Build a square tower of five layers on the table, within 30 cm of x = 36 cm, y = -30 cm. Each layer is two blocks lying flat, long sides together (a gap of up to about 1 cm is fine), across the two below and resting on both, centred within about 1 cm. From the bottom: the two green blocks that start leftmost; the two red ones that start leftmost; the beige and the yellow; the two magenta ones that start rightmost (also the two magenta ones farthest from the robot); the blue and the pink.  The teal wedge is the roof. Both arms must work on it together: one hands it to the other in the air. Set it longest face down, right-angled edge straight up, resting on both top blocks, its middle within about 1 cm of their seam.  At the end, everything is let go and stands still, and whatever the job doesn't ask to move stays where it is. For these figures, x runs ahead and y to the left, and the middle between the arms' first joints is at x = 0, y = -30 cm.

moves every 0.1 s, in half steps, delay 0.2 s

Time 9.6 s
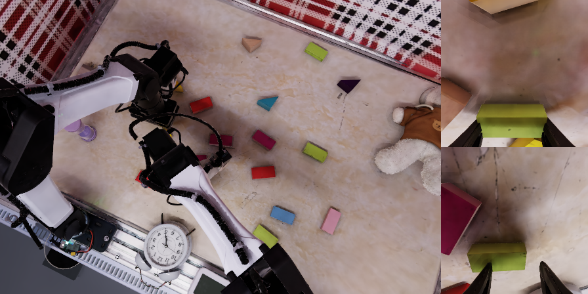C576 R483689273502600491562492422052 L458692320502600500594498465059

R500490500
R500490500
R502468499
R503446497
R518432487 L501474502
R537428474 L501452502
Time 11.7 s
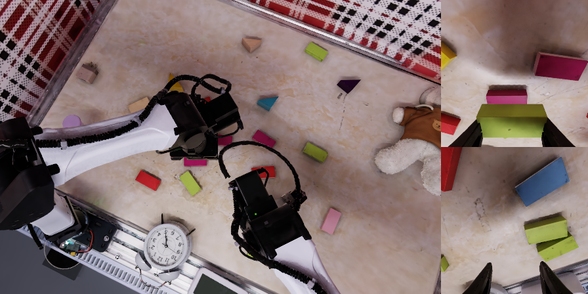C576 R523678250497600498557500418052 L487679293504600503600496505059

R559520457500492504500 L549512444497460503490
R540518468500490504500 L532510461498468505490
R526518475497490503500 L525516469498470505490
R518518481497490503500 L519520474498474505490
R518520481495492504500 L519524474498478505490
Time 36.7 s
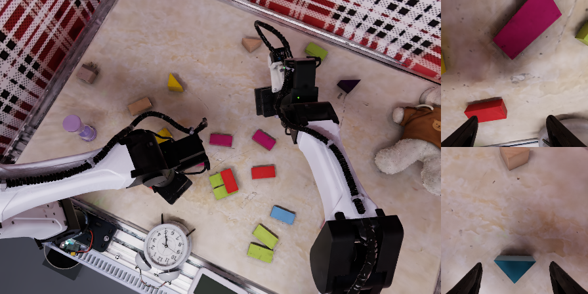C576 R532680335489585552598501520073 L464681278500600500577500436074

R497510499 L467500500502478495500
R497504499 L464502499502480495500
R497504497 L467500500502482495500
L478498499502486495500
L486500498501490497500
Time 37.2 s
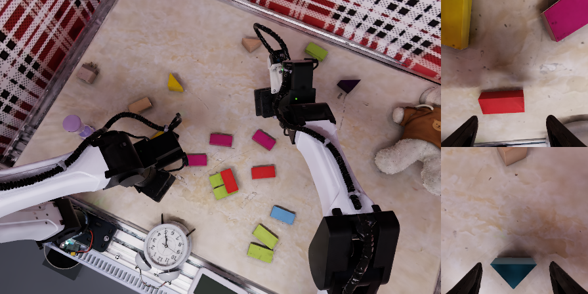C576 R532682335490585552598500519073 L456683279501600501585499447074

L490506498501492497500
L492510497501492497500
L491512500501492497500
L494510501502494495500
L496506500502494495500
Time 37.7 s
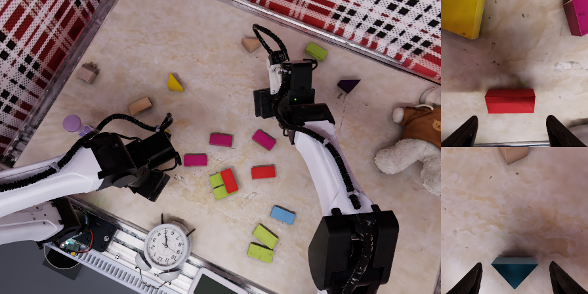C576 R532682335490585551598500519073 L453685278501600501587499450074

L499502498502496495500
L502496499
L503494501
L502494499
L501494497
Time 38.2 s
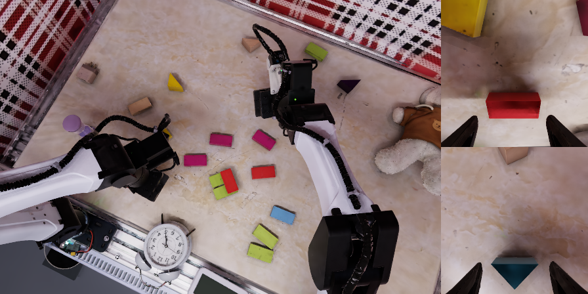C576 R532682335490585551598500519073 L453686279502600501587499451074

L499496498
hold
hold
hold
hold
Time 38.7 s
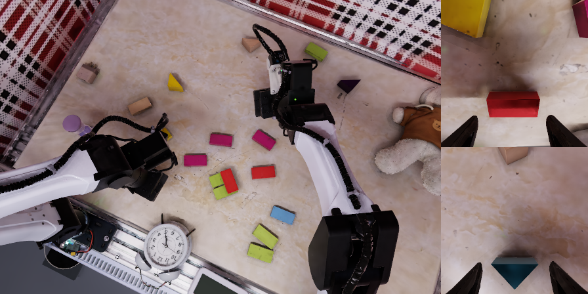C576 R532682335490585551598500519073 L452686279503600502588498452074

L502518499
L504538498
L504540498
L505534502
L511518504
L509510505
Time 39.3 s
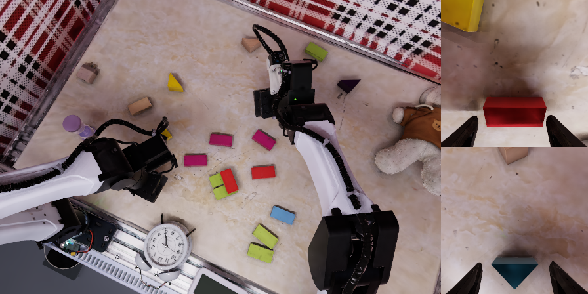C576 R532682335490585551598500519073 L452690278503600501588498453074

L505508502
L502506499
L499506498
L498506496
L499506498499502503478
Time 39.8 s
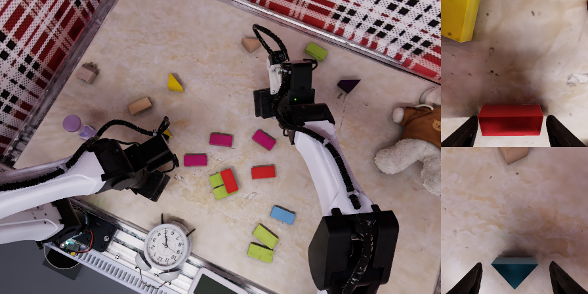C576 R532682335490585551598500519073 L453691279505600502588497453074

L499504498499502503478
L500502500499502503488
L499502498501502502492
L500502500501500502492
L500502500501500502492
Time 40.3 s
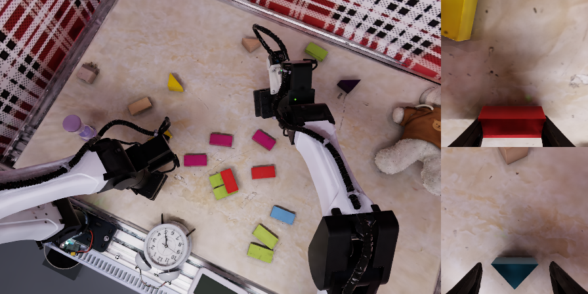C576 R532682335490585551598500519073 L453692279504600502588498453060

L498468501
L498434501
L517428499500508500490
L537434498501518497490
L553458491500530500490
L562476487499536503490
L573480486499540503490
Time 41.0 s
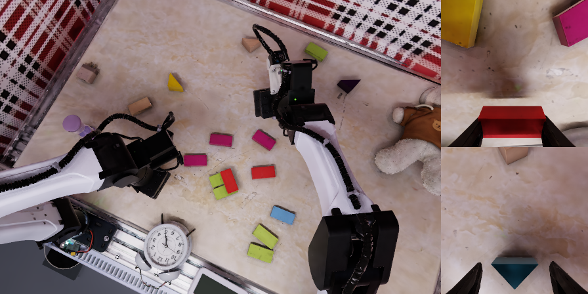C576 R532682335490585551598500519073 L458683279504600502585497448060

L579476490502542499490
L581472493501544497490
L581472493501544497490
L578472492502546499490
L577472491502546499490
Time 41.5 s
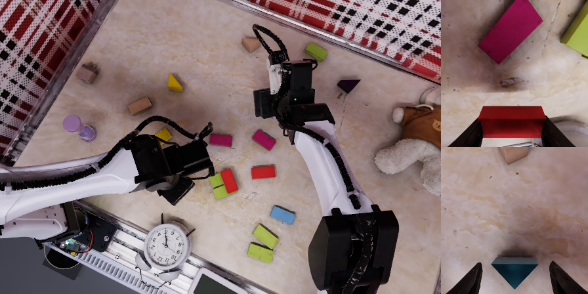C576 R532682335490585551598500519073 L474681277503600500569498428060

L576472489502546499490
L570474490500544500490
L549478492501534502490
L539484493501530502490
L532490494501526502490
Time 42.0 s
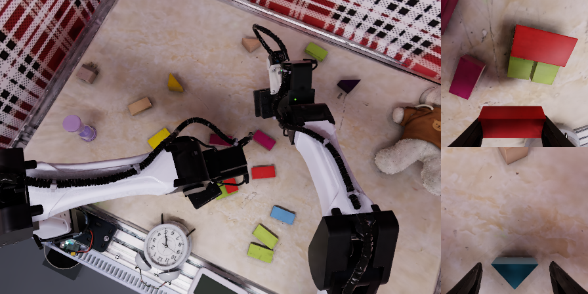C576 R532682335490585551598500519073 L490679275504600499549498413060

L534492493500526500490
L532492494502522499490
L522490496502516499490
L514492498502512499490
L508498498502508499490
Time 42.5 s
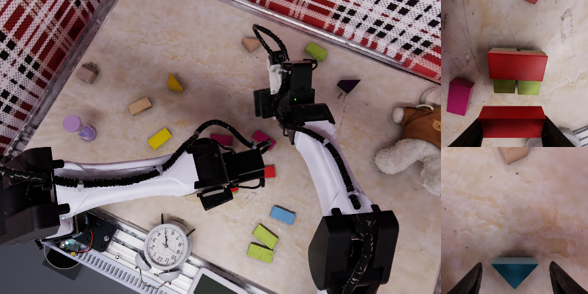C576 R532682335490585551598500519073 L496679274502600499538498407060

L506504499502506499490
L506508499
L506512499
L504510500
L504506498
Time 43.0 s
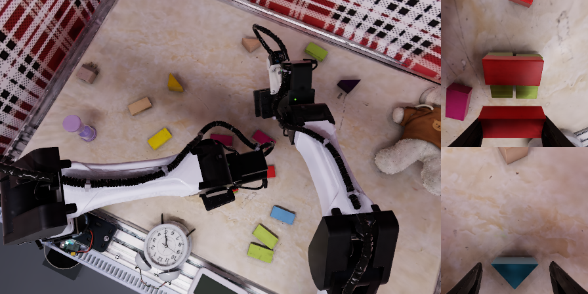C576 R532682335490585551598500519073 L497681274502600499536498407060

L504502498
hold
hold
hold
hold
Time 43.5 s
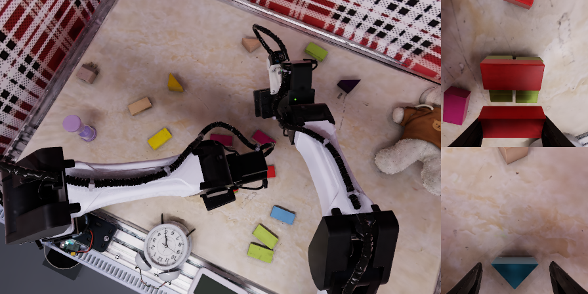C576 R532682335490585551598500519073 L497682274503600499536498407060

hold
hold
hold
hold
L502512504
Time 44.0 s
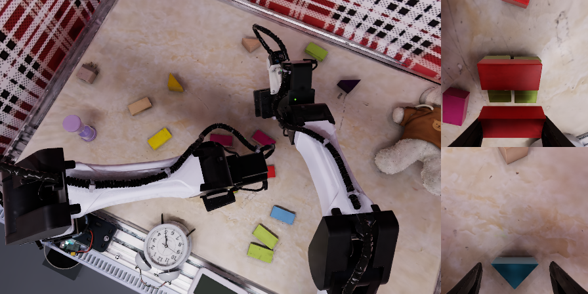C576 R532682335490585551598500519073 L497682274503600499534498406060

L504526505499502498490
L502526504
L503520503
L514508511
L523502520
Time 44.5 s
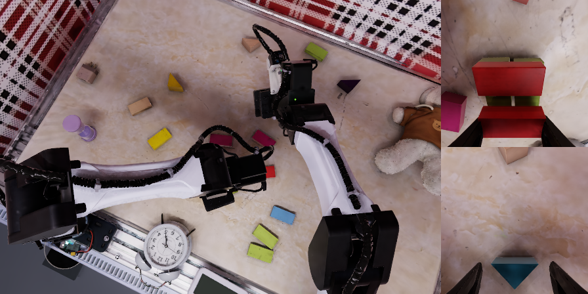C576 R532682335490585551598500519073 L497685273502600499533499406060

L520500519
L519494513
L512494512
L510500511
L510502511
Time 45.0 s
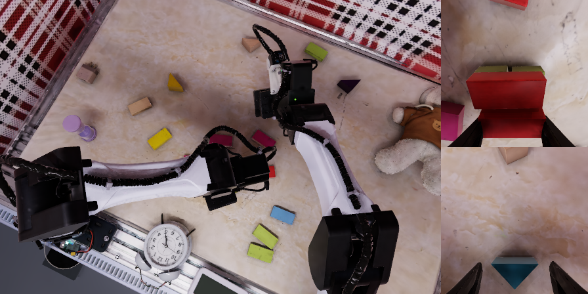C576 R532682335490585551598500519073 L498687274502600499532499405060

L510504511
L508504512
L505502511
L504502509500496500520
L504500509500496500520
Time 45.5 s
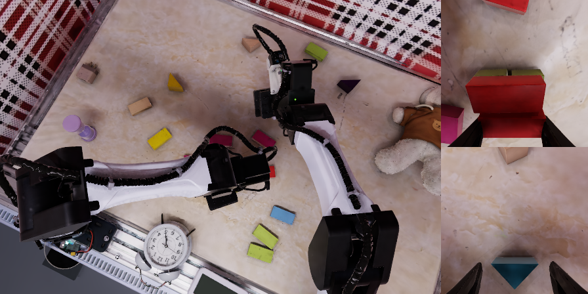C576 R532682335490585551598500519073 L499687274503600499531498405060

L502500510500496500514
L504498509
L506496508
L506496504
L503464501
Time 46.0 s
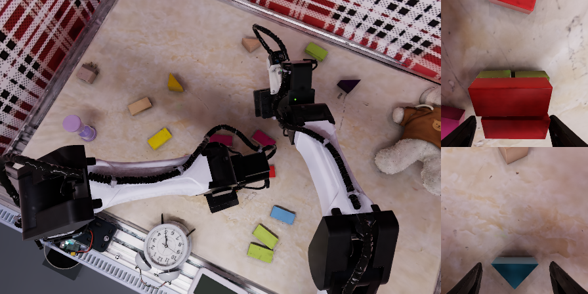C576 R532682335490585551598501519073 L499688275502600499533498405078

L500434500
L487428510500490500500
L471432518500480500500
L446454532498466501500
L439466544498454501500
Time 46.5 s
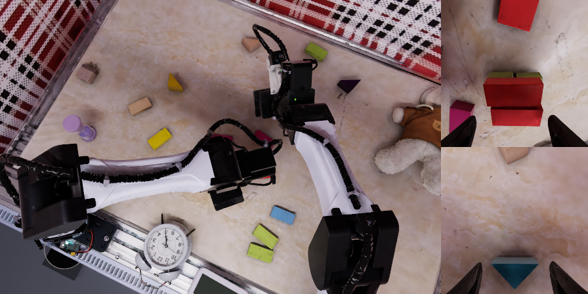C576 R532682335490585551598501519073 L500681277503600500535499406078

L432480547499448498500
L429490546498446501500
L432494543499446498495
L441492545500446496495
L442494547500444496500
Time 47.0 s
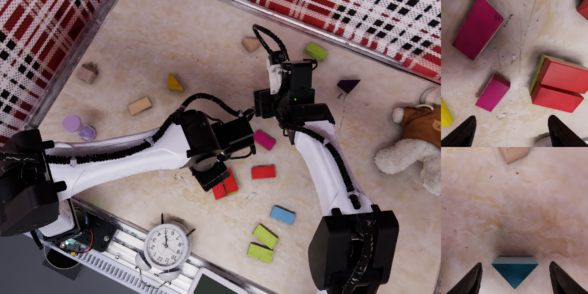C576 R532682335490585551598501519073 L488679289501600500563499422077

L445494548502444495500
L447496547502444495500
L446496545502446495500
L447494547502446495500
L445494548502446495500
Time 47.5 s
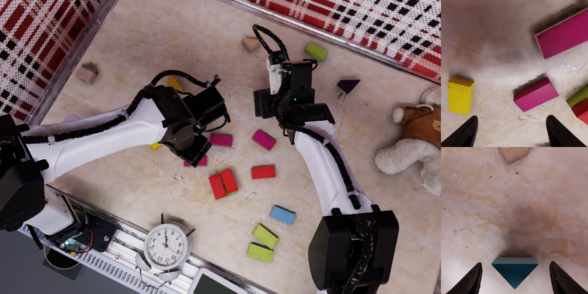C576 R532682335490585551598501519073 L475680300501600501586500449074

L444496546502446495500
L446496545502446495500
L447496542502446495500
L448496544502446495500
L448498544502446495500
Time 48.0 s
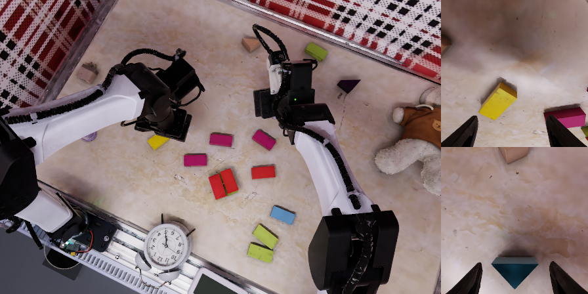C576 R532682335490585551598501519073 L463681312500600502598500482074

L448500544500446496500
L450502543500446496500
L453504542501448497500
L472504531501462497500
L478504528501466497500
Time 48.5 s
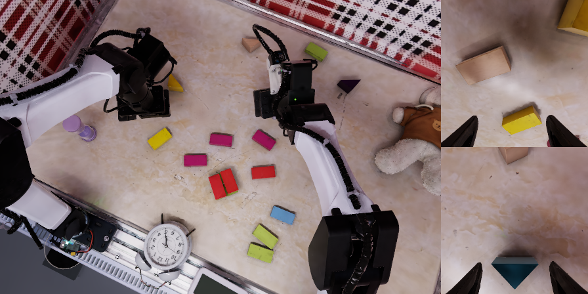C576 R532682335490585551598501519073 L451681322500600503598499518074

L481502526501470497500
L480502527501472497500
L480502524499474498500
L490500516499482498500
L495506509499486498500
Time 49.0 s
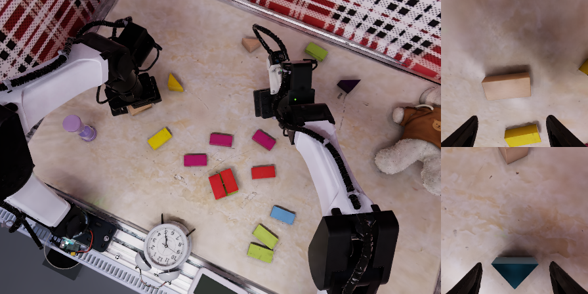C576 R532682335490585551598501519073 L445682327500600504593499536074

L497510503499490498500
L496514502499492498500
L495518503499492498500
L495520503499492498500
L495518498497492499500
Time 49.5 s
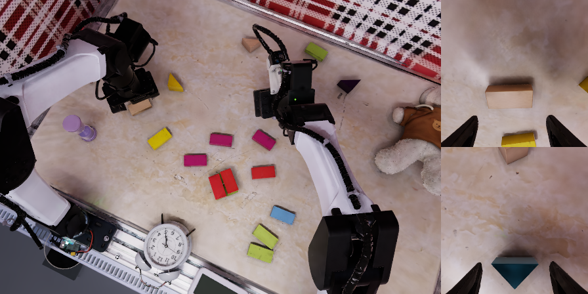C576 R532682335490585551598501519073 L444683330500600505591498542074

L497516493497494499500
L498512490
L499510487
L499510487
L498510486
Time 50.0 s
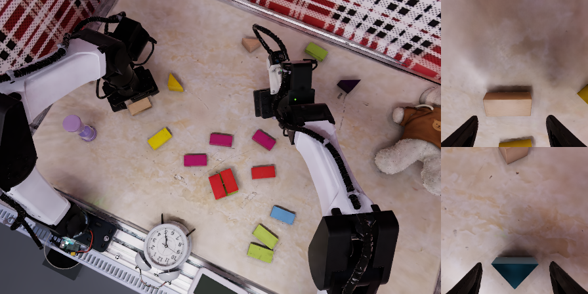C576 R532682335490585551598501519073 L444684331500600506590497544074

L497506488
L499502494
hold
hold
hold
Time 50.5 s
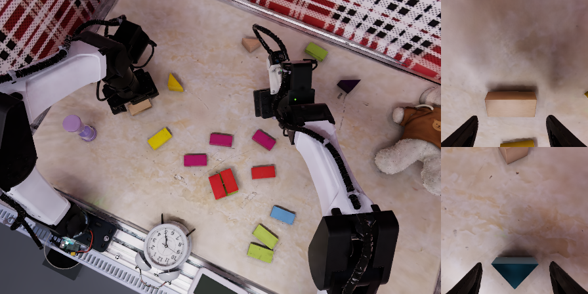C576 R532682335490585551598501519073 L443685330500600504589498545074

hold
R500502500 L497520499
R497506499 L497540497
R498518501 L497542499
R498530501 L500534504
R497538503 L504518509
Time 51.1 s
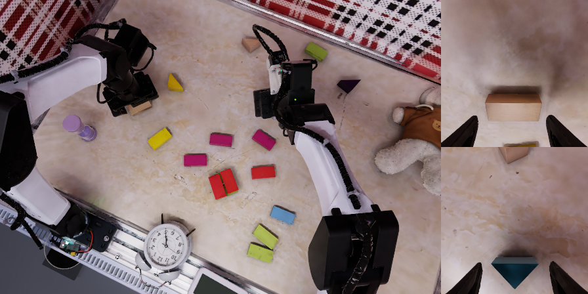C576 R532683335490586551598501519074 L442689328500600503589499545074

R498544505 L504508509
R497542508 L503506505
R497544508 L501506502
R497540508 L501506502
R498536505 L500506500
